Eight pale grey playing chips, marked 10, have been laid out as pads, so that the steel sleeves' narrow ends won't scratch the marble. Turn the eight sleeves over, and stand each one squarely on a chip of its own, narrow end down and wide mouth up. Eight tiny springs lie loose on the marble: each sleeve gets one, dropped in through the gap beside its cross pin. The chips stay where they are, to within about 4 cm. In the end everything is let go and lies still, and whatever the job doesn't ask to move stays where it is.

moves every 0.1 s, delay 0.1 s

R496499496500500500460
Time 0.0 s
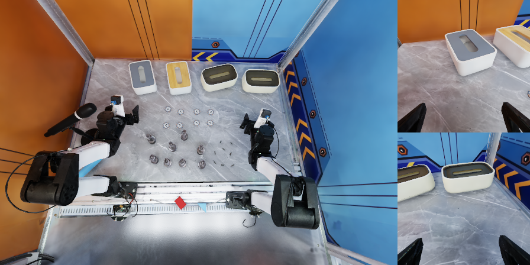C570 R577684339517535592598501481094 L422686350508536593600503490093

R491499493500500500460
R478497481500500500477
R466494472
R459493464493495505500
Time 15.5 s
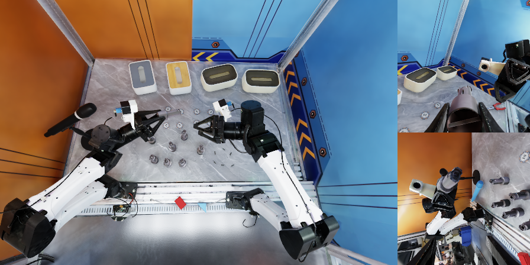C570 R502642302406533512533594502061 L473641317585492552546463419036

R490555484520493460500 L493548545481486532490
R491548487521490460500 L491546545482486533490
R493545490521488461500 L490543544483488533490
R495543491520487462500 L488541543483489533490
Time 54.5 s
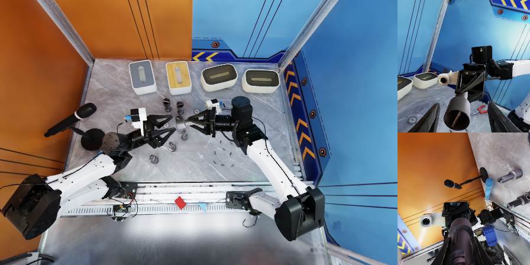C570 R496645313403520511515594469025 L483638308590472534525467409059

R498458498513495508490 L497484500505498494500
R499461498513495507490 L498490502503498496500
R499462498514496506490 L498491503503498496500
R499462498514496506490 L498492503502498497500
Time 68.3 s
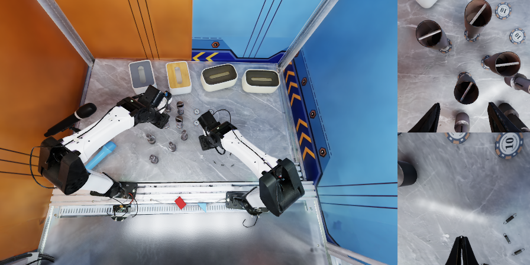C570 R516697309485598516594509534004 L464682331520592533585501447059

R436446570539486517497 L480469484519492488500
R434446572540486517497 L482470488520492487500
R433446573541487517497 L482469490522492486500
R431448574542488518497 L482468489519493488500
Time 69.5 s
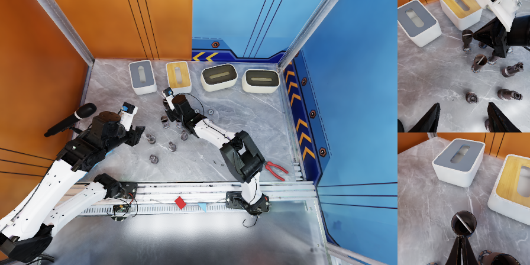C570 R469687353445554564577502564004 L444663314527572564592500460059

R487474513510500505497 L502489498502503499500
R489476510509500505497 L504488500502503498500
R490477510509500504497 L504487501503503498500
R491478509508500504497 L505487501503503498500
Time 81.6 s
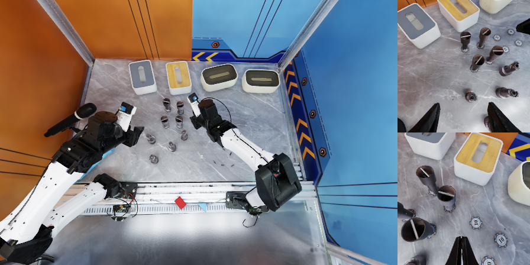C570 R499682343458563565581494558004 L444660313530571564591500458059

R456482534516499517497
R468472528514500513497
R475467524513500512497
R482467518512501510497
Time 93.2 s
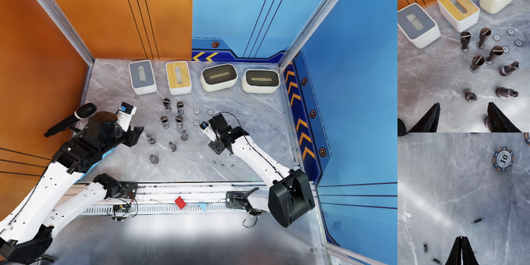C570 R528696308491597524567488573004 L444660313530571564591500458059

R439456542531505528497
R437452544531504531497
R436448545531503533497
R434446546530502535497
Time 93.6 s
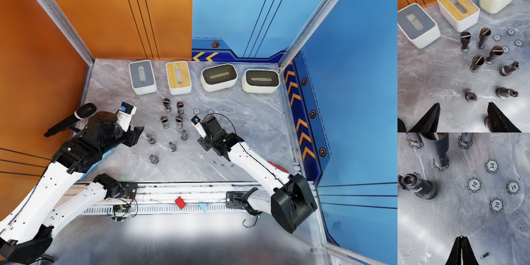C570 R511689316471584546572487568004 L444660313530571564591500458059

R432445546529501537497
R433456544525500534497
R435464541522499531497
R451478531517499523497
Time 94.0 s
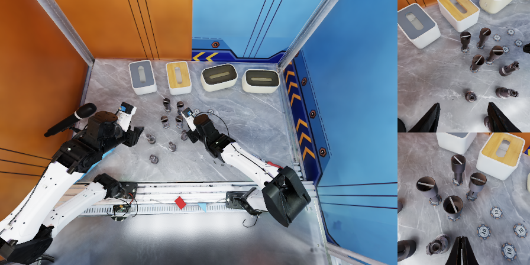C570 R493683327451563561575495566004 L444660313530571564591500458059

R465484524514500517497
R478480518513500514497
R484480513511500511497
R489481509509500508497
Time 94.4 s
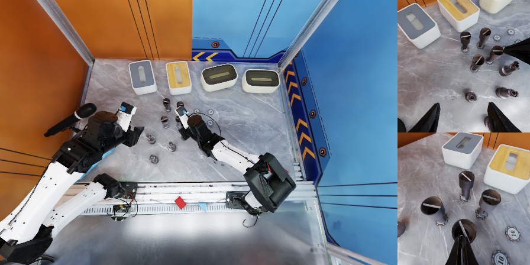C570 R485685331444553564575499566004 L444660313530571564591500458059

R491483507507500507497
R492485506506500506497
R493486505505500505497
R493488504505500504497
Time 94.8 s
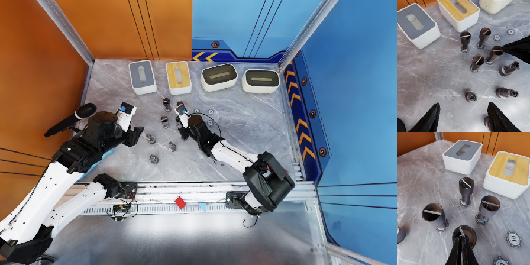C570 R484684332443550566575500566004 L444660313530571564591500458059

R493488504505500504497
R494489504505500504497
R496491503503500503497
R498494503
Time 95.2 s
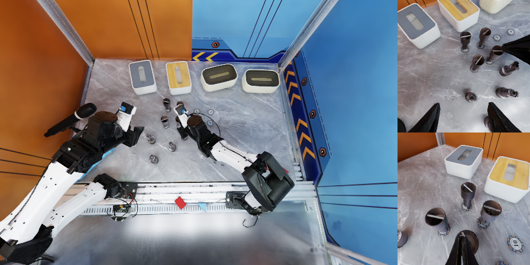C570 R482682333441546567575500566004 L444660313530571564591500458059

R499497501
R500498501
hold
hold
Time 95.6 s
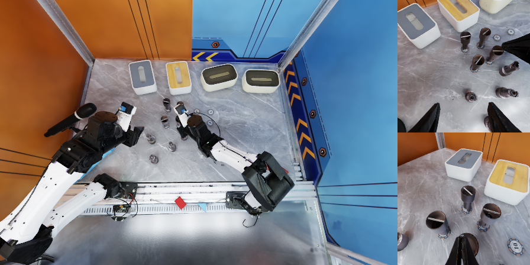C570 R482681333441545567575500566004 L444660313530571564591500458059

R500503500
R500507500
R500509500
R500512499
R501513498
R501513498
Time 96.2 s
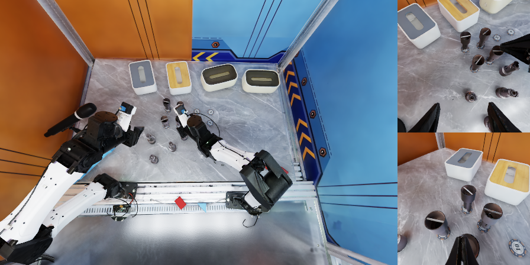C570 R482683334441544567575500566004 L444660313530571564591500458059

R501511498
R501508498
R501505498
R501504498
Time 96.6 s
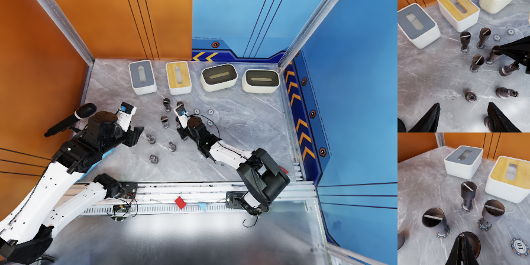C570 R482685334441544567575500566004 L444660313530571564591500458059

R501504498
R501505497
R501505498
R501504498
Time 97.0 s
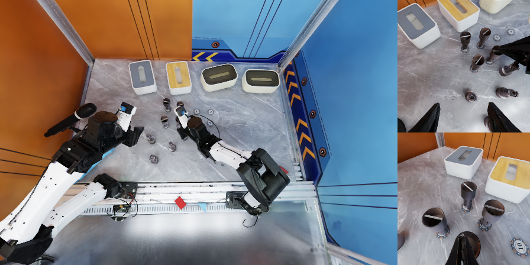C570 R482685333441544567575500566004 L444660313530571564591500458059

hold
hold
hold
hold
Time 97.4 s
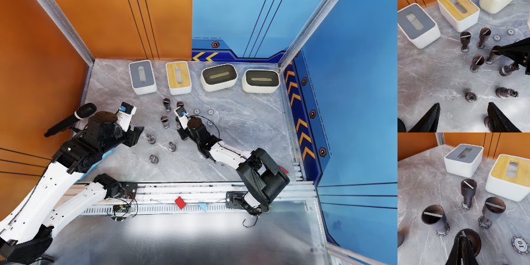C570 R482686333441545567575500566004 L444660313530571564591500458059

R500499500501500500514
R500498500501500500513
R500498500500500500510
hold
R501494501497502499500
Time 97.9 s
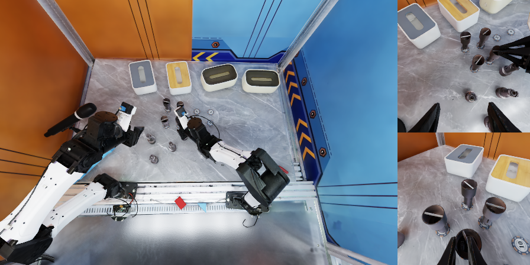C570 R482686333441545567575500566016 L444660313530571564591500458059

R503490501494503498500
R518489496485508497500
R533486492479513497500
R547490487473518497500
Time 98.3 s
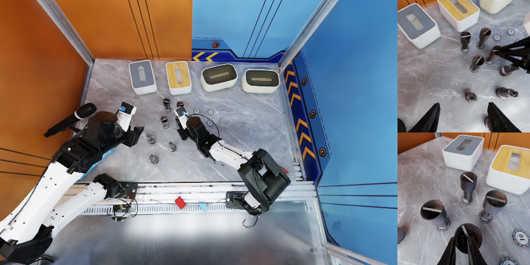C570 R484687331444552564577504564016 L444660313530571564591500458059

R556501485469521495500
R559514481465523494500
R560522476463524493500
R558521473463524494500
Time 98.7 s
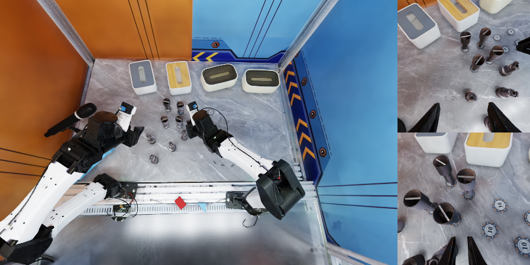C570 R498686329458570557588516545016 L444660313530571564591500458059

R557517472464525495500
R555514471466525495500
R554514470466526495500
R553517469466526495500
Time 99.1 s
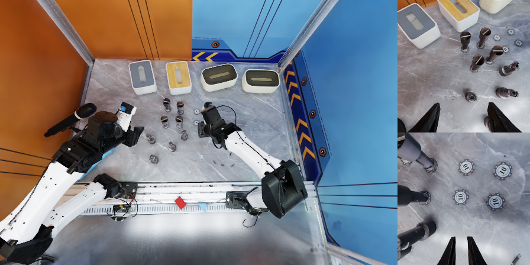C570 R514692325475588541597520516016 L444660313530571564591500458059

R552521469465526495500
R549526468465526494500
R545527468466526494500
R534525471470523495500
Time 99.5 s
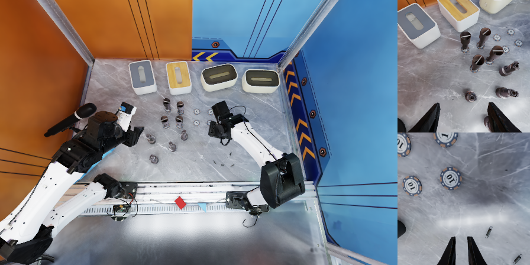C570 R529699320488598518598515484016 L444660313530571564591500458059

R525523476474520495500
R514515481480515496500
R508509486485511497500
R505501489490507498500
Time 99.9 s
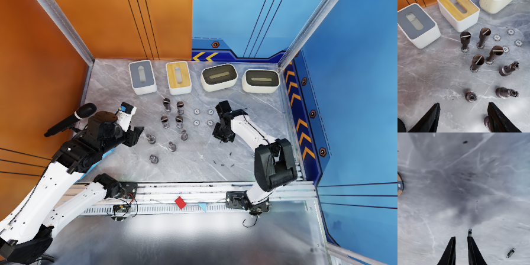C570 R536708316494600499593505464016 L444660313530571564591500458059

R505497490493505499500
R506496490494503499500
R506496490494502499500
R506496490494502499500
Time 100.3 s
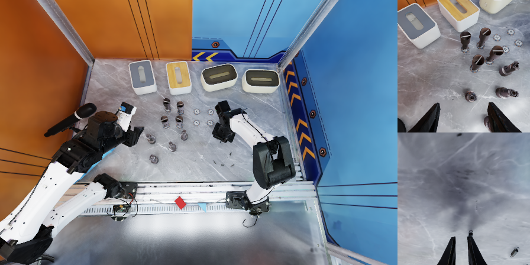C570 R535708316493600497592505461016 L444660313530571564591500458059

R506496490494502498500
R505496491495501499500
R503497493496501499500
R503498495497500499500
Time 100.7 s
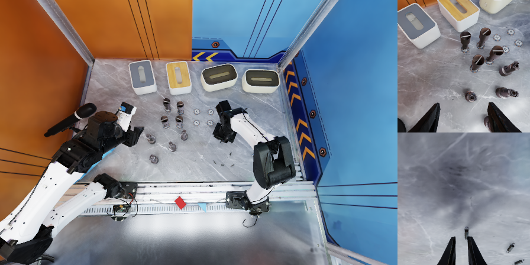C570 R537708315494600494591503459016 L444660313530571564591500458059

R501499497
hold
hold
hold
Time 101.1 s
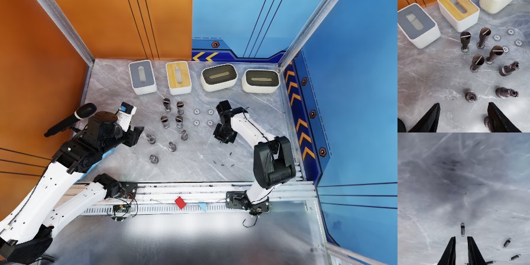C570 R537707313495599491591501459016 L444660313530571564591500458059

hold
R500504501
R501507501
R501510501
R501511501
R501513501
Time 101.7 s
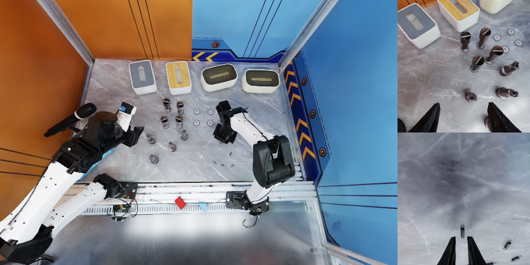C570 R537708314495599491591501459016 L444660313530571564591500458059

R502512499
R502510499
R502507499
R501505499
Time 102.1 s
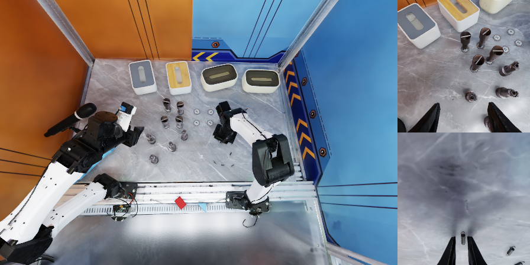C570 R537710314495599491591501459016 L444660313530571564591500458059

R501505498
R501505498
R501504498
R501503500
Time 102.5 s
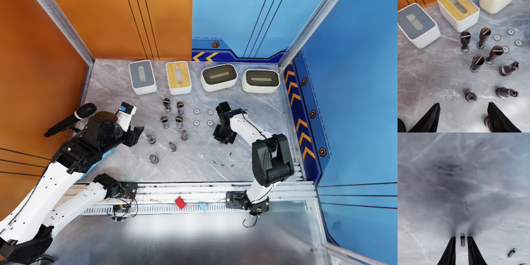C570 R537711314495599491591501459016 L444660313530571564591500458059

hold
hold
hold
hold
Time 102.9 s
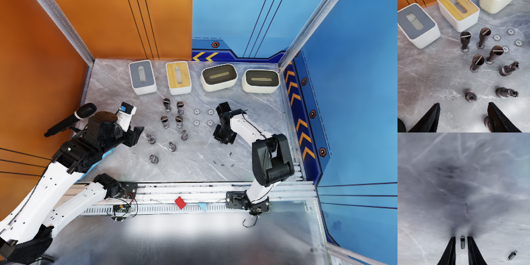C570 R537711314495600492591502459016 L444660313530571564591500458059

hold
R501500499500500500484
R501500499500500500484
hold
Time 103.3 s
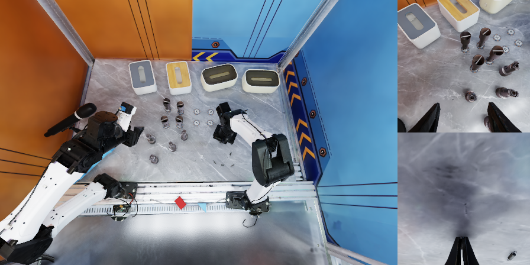C570 R537711314495600492591501459004 L444660313530571564591500458059

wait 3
R499494499502497501497
R498488499505495501497
R488474502512488503497
R478461506519481505497
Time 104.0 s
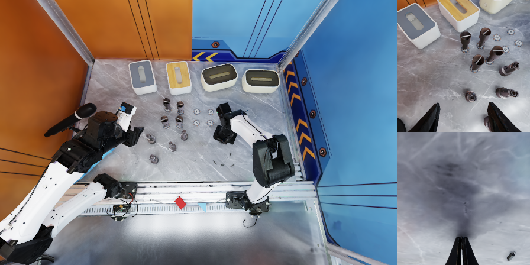C570 R538711313494600492592502461004 L444660313530571564591500458059

R464452515527475506497
R454451520531472507497
R449456521531471506497
R449460523531472506497
